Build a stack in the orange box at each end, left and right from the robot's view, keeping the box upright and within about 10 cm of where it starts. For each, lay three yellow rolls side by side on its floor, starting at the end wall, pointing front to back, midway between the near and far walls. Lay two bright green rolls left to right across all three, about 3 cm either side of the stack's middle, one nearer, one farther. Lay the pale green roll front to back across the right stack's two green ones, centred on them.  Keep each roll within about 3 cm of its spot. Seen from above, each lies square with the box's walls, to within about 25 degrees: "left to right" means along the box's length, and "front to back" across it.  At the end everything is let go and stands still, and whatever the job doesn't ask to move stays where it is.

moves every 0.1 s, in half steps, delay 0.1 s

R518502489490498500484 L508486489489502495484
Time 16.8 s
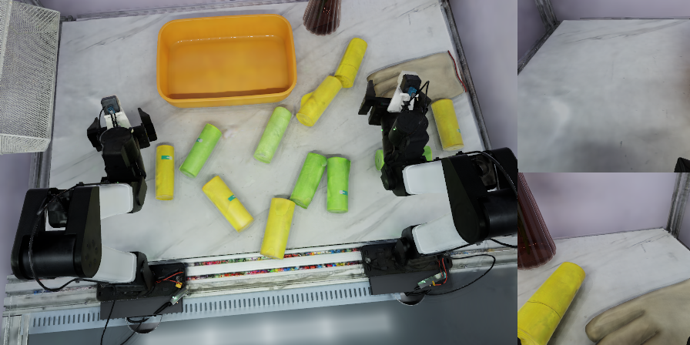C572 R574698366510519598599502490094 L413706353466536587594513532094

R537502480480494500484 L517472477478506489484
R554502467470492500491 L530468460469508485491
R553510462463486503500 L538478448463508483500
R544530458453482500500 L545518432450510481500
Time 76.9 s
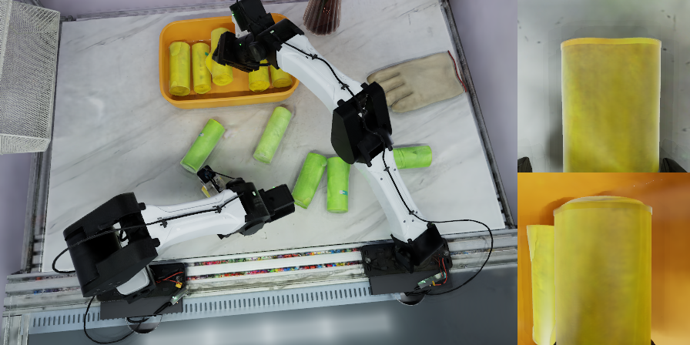C572 R473707392441575530579561506040 L477722299472590532576501565077

R482576494 L503518510
R480574490494498495490 L503518510
R479572487494498495490 L501518508
R482566487492498497490 L501508508
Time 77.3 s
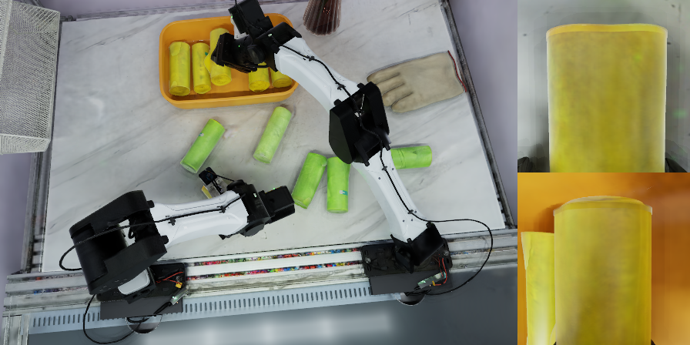C572 R472711392441575530580560506040 L477725300472590533576500564077

R484554491 L501498508
R488542493 L501492508
R488538493 L501486508
R488538493 L501482508
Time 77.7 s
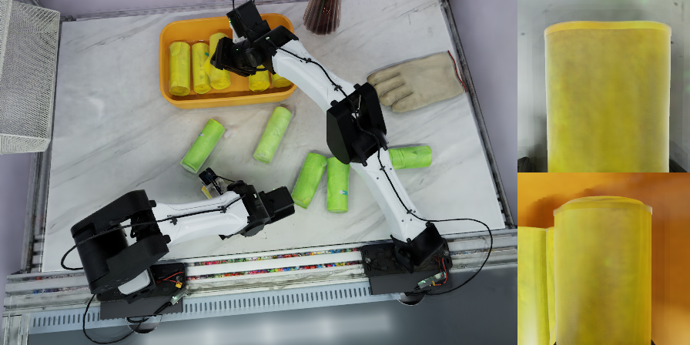C572 R471713392441575529580560505040 L477725300472590533576500564077

R488538493498498499518 L501482508503502500460
R488538493498498499518 L501482508503502500460
R488538493498498499516 L502484507503502500460
R490540490 L502484507503502500460
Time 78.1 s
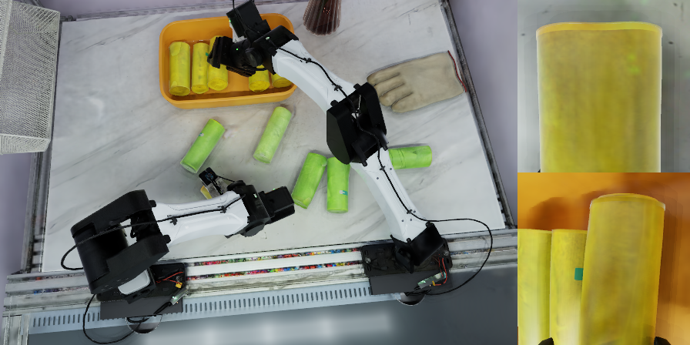C572 R471712392441574531579561505057 L477725300472590533577501564041

R491544488495498496500 L502484507503500500460
R494544488494498495500 L502484507503500500460
R497544488494498495500 L504484508504500498460
R500540490494498495500 L502488507
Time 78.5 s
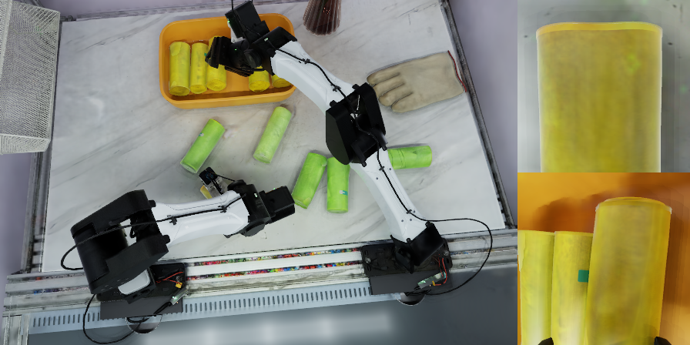C572 R470714392440574530579561506057 L477724300472590533577501564041

R502526491495500496500 L501492506
R502508497 L499496504
R502494501 L499500504
R502490504
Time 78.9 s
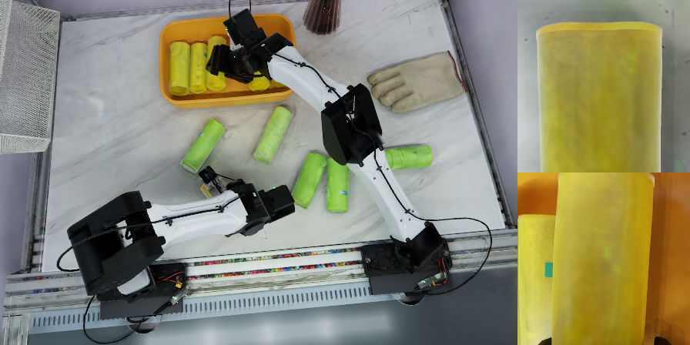C572 R470719390442576528580559505057 L477723300472590533577500564041

R502490504
R502490504
R502490504
R502490504
R502490504
R502492504
R502492504
R502492504
R509478504 L502476501
R518466506504502505500 L502450501
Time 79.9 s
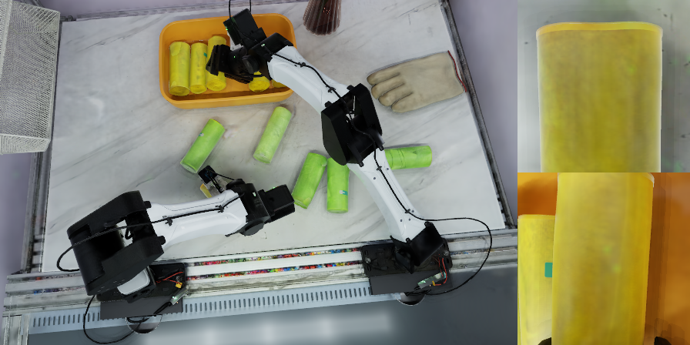C572 R470719390442576528580560505057 L477723300472590534577500564041

R524432505507504508500 L502414504500504500490
R528400503510506510500 L495392506500506500490
R529370504515512511521 L485396517498510503490
R529354501517518510521 L478410526497514508490
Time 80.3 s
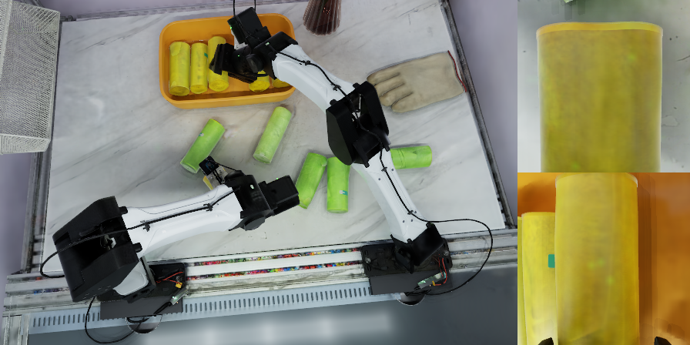C572 R473712390442576530580560503067 L481707304478590537578493563041

R537374490516520502511 L477434538497518510490
R551402485514522495500 L482450544497520510490
R561438475509522487500 L490460555498522506490
R570460469505524484500 L497464562499522504490
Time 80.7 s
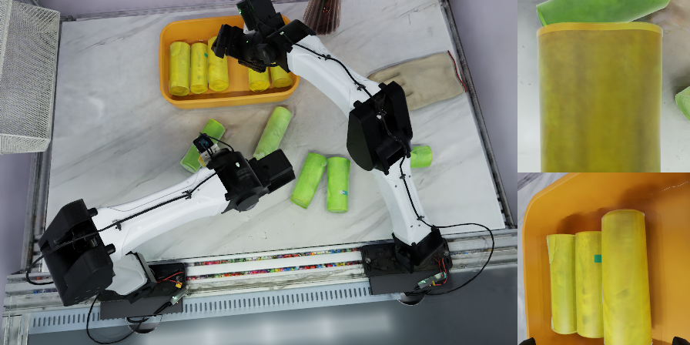C572 R480696388446574540580560499077 L479698312479590538581495558041

R573472464504524481500 L502470568500524503490
R576476461503524480500 L508476570500524500490
R578476461504522481500 L513488574500524500490
R577480460504522481500 L518496577500524497490
